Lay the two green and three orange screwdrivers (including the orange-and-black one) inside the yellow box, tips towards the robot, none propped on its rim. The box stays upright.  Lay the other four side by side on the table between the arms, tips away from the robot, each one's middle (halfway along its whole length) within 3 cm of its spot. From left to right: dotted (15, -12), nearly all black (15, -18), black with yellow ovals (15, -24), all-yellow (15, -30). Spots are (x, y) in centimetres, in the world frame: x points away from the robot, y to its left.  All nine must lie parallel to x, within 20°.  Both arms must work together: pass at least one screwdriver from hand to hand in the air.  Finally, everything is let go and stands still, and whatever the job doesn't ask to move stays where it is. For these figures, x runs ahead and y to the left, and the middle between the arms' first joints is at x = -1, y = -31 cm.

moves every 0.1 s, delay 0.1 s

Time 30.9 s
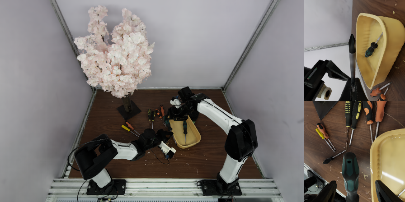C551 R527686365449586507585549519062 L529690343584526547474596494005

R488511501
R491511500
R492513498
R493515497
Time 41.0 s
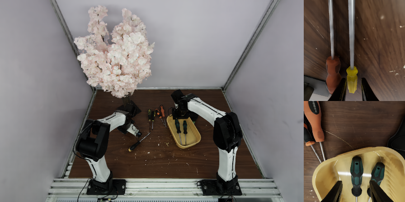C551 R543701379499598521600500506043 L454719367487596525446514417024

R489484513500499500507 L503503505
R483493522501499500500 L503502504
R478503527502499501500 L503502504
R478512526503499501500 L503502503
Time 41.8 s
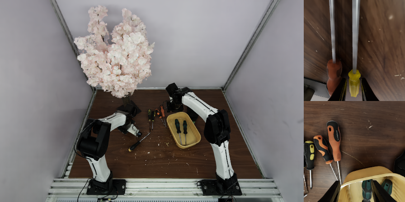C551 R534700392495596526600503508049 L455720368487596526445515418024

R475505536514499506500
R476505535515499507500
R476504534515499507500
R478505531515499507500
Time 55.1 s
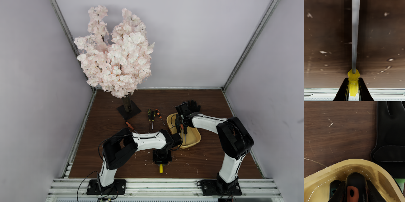C551 R552714384508582557599500487030 L512719306498597475600502498015

hold
R500500500499499500514 L500500500500500500525
R500500500499499500509 L500500500500500500525
R500500500499499500506 L500500500500500500519
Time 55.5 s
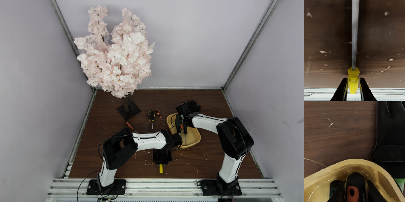C551 R553714384508582557599500487036 L512719306498597475600502498029

hold
hold
hold
hold
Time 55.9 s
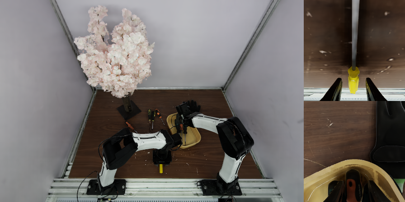C551 R553714384508582557599500487038 L512719306498597475600502498039

hold
hold
R498487500 L500488500
R499475501 L500477500
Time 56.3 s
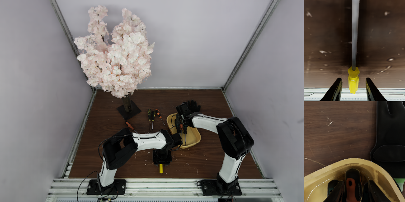C551 R553714383508582556599499487038 L512719306498597475600502498039

R498457502 L494465503
R498443502 L490456507501501499500
R489442504503500501500 L480459513501503498511
R481449505503499501500 L473465518502505498511
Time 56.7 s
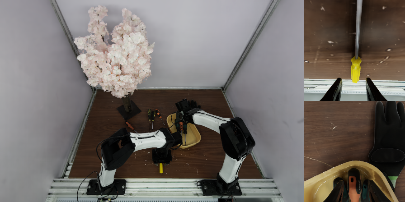C551 R552705385508583555599498488038 L511713306497596474600503498041

R473470505501497501500 L466476522503508499506
R468488504499496500500 L464483521503511499500
R465505505497494499500 L461489520505514500500
R464514506496493498500 L460491521506516500500
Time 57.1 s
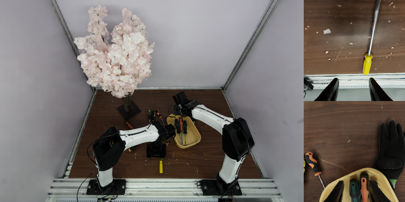C551 R544695389504582558600501492038 L503707312498597475600501494049

R464513507496491499500 L461492522507519499500
R461509508498488500500 L461492524508521499500
R461506509498486501500 L462492524509523498500
R461507508498484501500 L462492524509525498500
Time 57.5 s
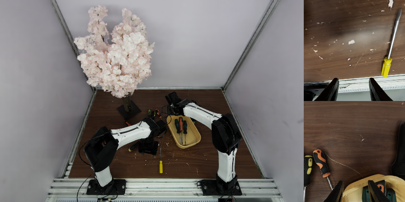C551 R534700392501584554600499500038 L492707318495598479598501479049

R464507507498483500500 L465493524510526497500
R466508506497482500500 L468494524510526496500
R468507504497482500500 L472494523510526496500
R469506504497483500500 L475494523510526495500
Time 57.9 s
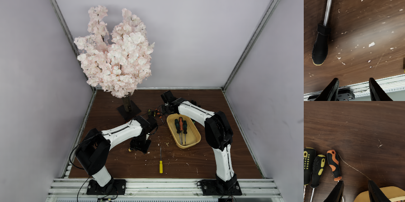C551 R525704396493586551599499515038 L481707323494599485592500460049

R472506501498484500500 L479495522510525495500
R474506500498485500500 L480496521510523495500
R476507499498487500500 L483496520509521495500
R477507500498489500500 L484496519509519496500
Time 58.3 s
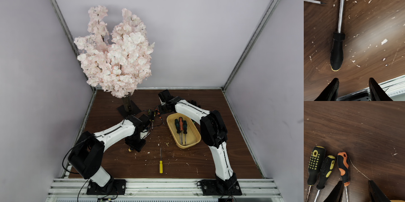C551 R519706398486587547596500529038 L474707327495599491582498442049

R480507500499491500500 L486497518508516496500
R483507498499493500500 L488497516508513497500
R486505497500495500500 L491496514507510497500
R488504497500496500500 L493497512507508498500
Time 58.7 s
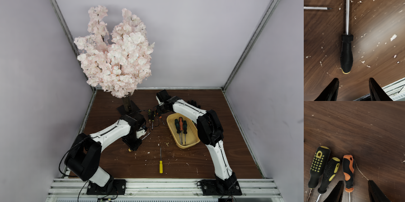C551 R515709399484588545594499535038 L470708330497600494573498432049

R489504498500497501500 L494498512506506498500
R490503499 L494498511506504498500
R490502499 L496500510505503498500
R490499499 L497502509505502499500
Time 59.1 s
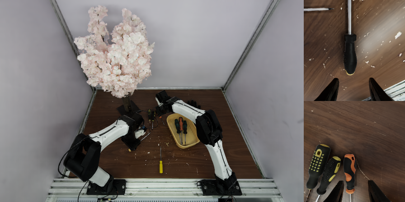C551 R515711398484589544593499537038 L468709331498600495570498429049

R490498500 L498500508505502499500
R491498500 L498498508505501499500
R491498500 L498497508505501499500
R491498500 L498496508504501499500
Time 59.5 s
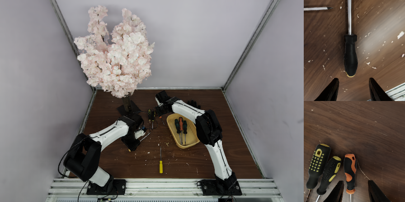C551 R514711398484589543593499537038 L468710331498600495570498428049

R493498501 L498496508504501499500
R496498502 L498495508504501499500
R499498502 L499495507504501499500
L500496505503501499500
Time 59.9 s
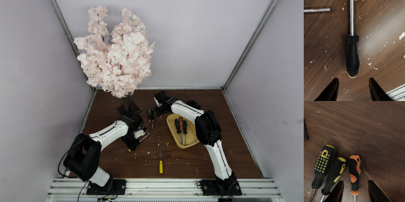C551 R512711398482588544592500538038 L467710332499600497569498428049

L500497503
L500498502
hold
hold
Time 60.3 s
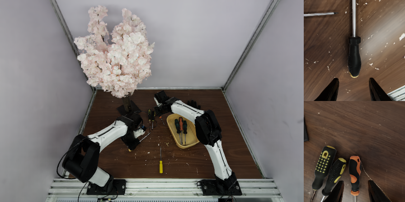C551 R512711398482588544592500538038 L467710333499600499569500427049

hold
R501506502 L501505502
R501512503500499500500 L502510504
R501516503 L502515504
R501518502500498500500 L501520501
R502519499 L499523498
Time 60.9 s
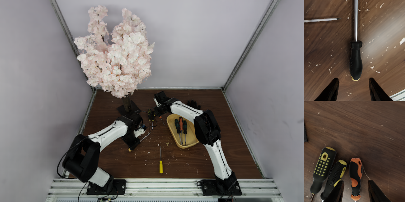C551 R511713399481587545592500539038 L468711334501600501569500427049

R503520497 L499521498
R504518496 L500516499
R504517497 L500515499
R504516497 L499515498
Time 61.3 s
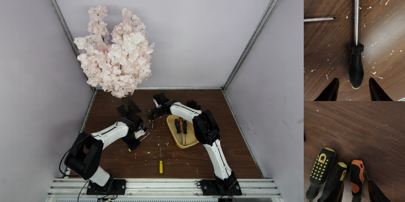C551 R511716400480587545591500540038 L468715334501600501569500427049

R504516496 L498515496
R505517495 L498515496498500502500
R506518495 L498516496
R506516495 L499514496497500502500
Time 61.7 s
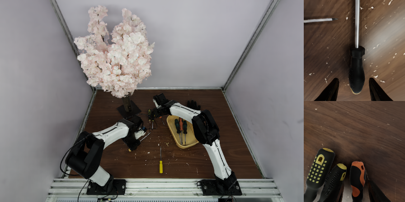C551 R510717400479587546591500540038 L468717335501600502569501427049

R505513495 L499512496497500501500
R505511495 L499509497
R505510495 L499508496
R505510495 L499508495497500501500
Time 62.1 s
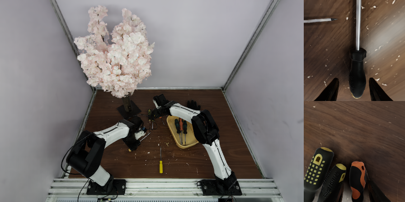C551 R510719400479587546591500540038 L468718335500600502569501427049

R505510495 L498508495497500501500
R505509495 L499506495497500501500
R503505497 L499504497
R502503499 L500502498
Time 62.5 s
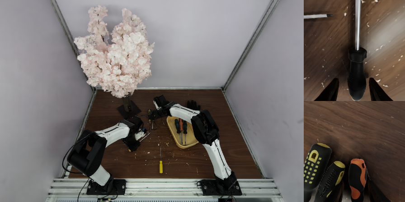C551 R511721399480588544591500541038 L468720334499600500569500427049

hold
hold
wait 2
R501499501500500500472 L500500500500500500465
R500499501500500500472 L500500500500500500465
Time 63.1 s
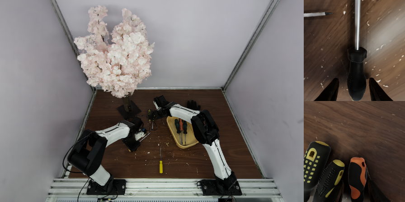C551 R511721398480588544591500541032 L467720334499600499569500427042

R500500500500500500485 L500500500500500501481
R499499500500500500489 L500500500500500500490
R499499500500500500489 L500500500500500500490
R499499500500500500489 L500500500500500500490
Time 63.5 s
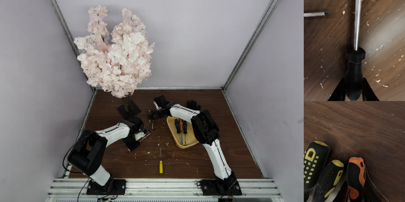C551 R512721398481588544591500541021 L468720334499600499569500427025

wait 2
R498488500 L500488500
R496476500 L500475500
R495460500 L503461498
R495446502 L506450495502498499490
R499448500 L510455484502494499490
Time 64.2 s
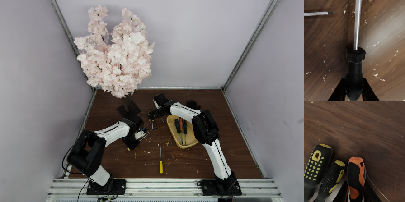C551 R511717399481588543591500541021 L468715334499600498569500427025

R503454496 L513465471501490500490
R506459493 L514478463499484501490
R507457493 L514485462499478500490
R508454494503501501490 L513491462500472500490
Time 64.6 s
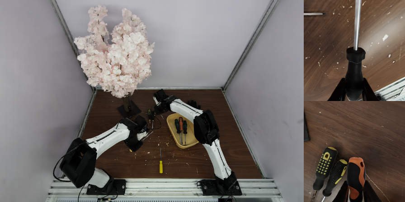C551 R511710399482590541591499541021 L473706326500600500573500432025

R511453494504501502490 L512494461500468500490
R514455493504502503490 L513497464500466500490
R516460491504502503490 L513498467501465500490
R525467487503504502490 L511502472501464500490
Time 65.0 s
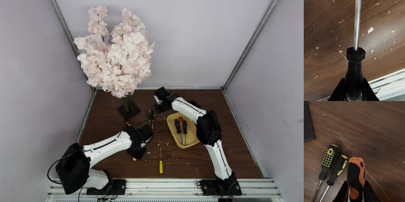C551 R513703397482589541592499540021 L478706314498600499587501451025

R532471485502505501490 L510505475501465499490
R535472485503507502490 L508508482502467498490
R534470487504509503490 L509510486502470498490
R533471488504511503490 L509511492503476497490
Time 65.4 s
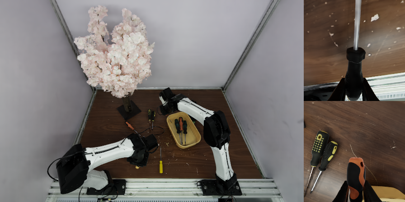C551 R523702391486591539593498537021 L480709306496600498598504478025

R533472489504512503490 L508512495503481497490
R534475488504514503490 L506514498502487497490
R537477487504515502490 L505514500502492498490
R538478487504515502490 L505513502501496498490
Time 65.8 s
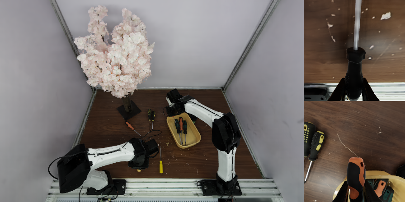C551 R533700386490592538596499527021 L481714303497600499600503495025

R537478488505515501490 L505511502501498498490
R537481488505514501490 L504510502
R537483488505513501490 L503509501
R535489489505511501490 L503505501
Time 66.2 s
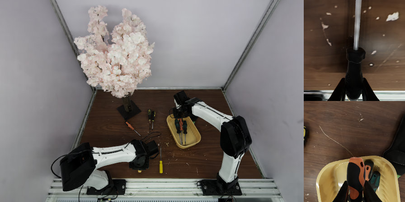C551 R545699381495592538599499515021 L482718304498600499600502497025

R532492490505510501490 L503502501
R524498493505508501490 L503499501
R518501496506506501490
R511504500506504502490
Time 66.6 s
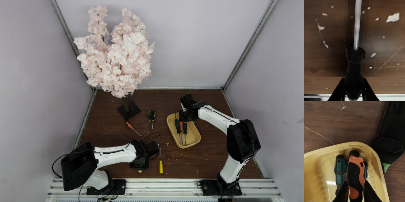C551 R554702376498593536600499508021 L482719304498600499600502497025

R507504503507503502490
R503501506507503502490
R501501507507502502490
R500501506506502501490
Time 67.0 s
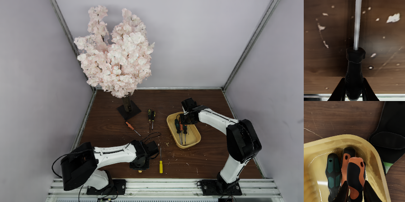C551 R556708375499593537600499506021 L482719304498600499600502498025

R501504504505502501490
R502503503504502501490
R502504503503502500490
R502504503503502500490
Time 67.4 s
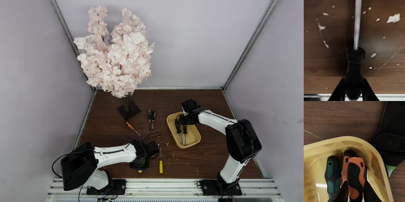C551 R555710376498592540600500506021 L482719304498600499600502498025

R502505502503502500490
R503506501502502500490
R503506501
R502504502502502500490
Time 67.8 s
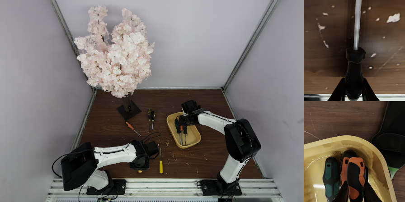C551 R555712376497592540600500506021 L482719304498600499600501498025

R503502501502502500490
R503500501
R503499500
R503498500
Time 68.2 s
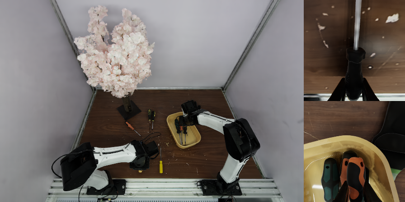C551 R555713376497591541600500506021 L482719304499600499600501498025

R503499500
R503498500
R503497501
R502496501
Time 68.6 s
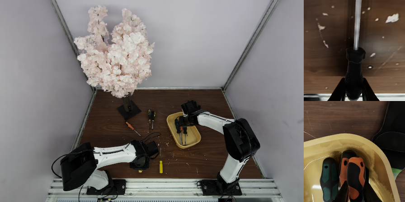C551 R556714376497591541600500505021 L482719304499600499600501498025

R501496501
R501496501
R500496501
R500496501
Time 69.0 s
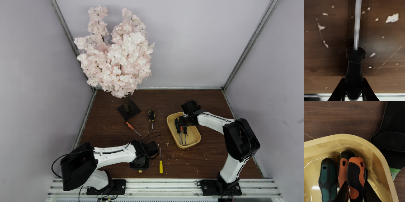C551 R556714376498591541600500504021 L482719304499600499600501498025

R500496501
R500496501
R500496500
R499497500
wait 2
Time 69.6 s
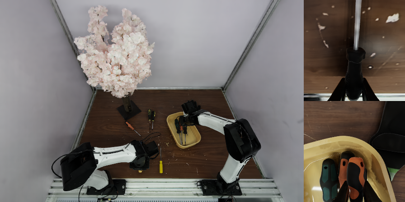C551 R556713376498591542600500504021 L482719304499600499600501498025

hold
hold
R500501500500500499514 L500500500500500500526
R500501500500500499513 L500500500501500500526
R500501500500500500509 L500500500500500500517
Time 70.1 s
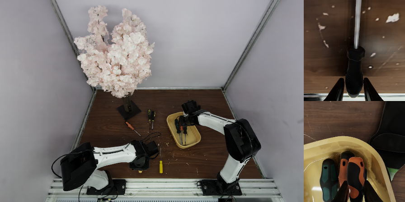C551 R556713376498591542600500504028 L482719304499600499600501498041

hold
hold
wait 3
R499489499 L499489501
R499477499 L499476500
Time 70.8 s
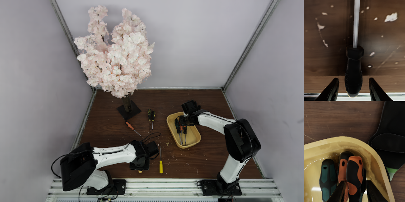C551 R556713376499591542600500504033 L482719304499600499600501498049

R494464500 L493465503
R488453504 L486460505
R479459505 L472468505
R471472501 L463478505499501503500
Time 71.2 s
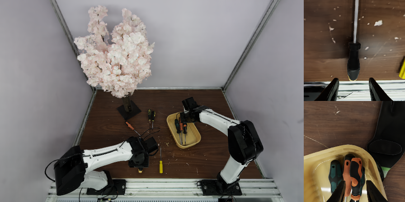C551 R555703379498590544600501503033 L482709305502600501600498499049

R467489498497500498492 L459486506498502503500
R466501499495501497492 L458490507498504503500
R467511501495502496495 L458494506498505503500
R468514502495502496500 L458497505498506503500
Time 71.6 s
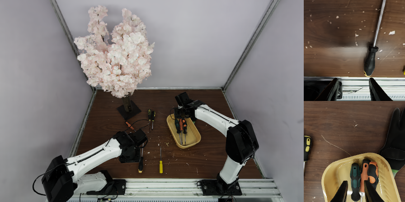C551 R543695380495589546600503506025 L470703310501600502600499503049

R467512503497502497500 L458499504497507502500
R466510505498502497500 L459499505497507502500
R465510506499502497500 L460499505497508502500
R465511506499502497500 L462499505498508501500
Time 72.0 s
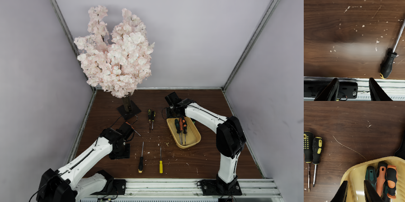C551 R531696382496589545600502506025 L456701313500600501600500505049

R466512505499502497500 L464499505498509501500
R466512505499503497500 L466498506499509500500
R466512505499503497500 L470497506499509500500
R466512504499502497500 L473496508500509499500
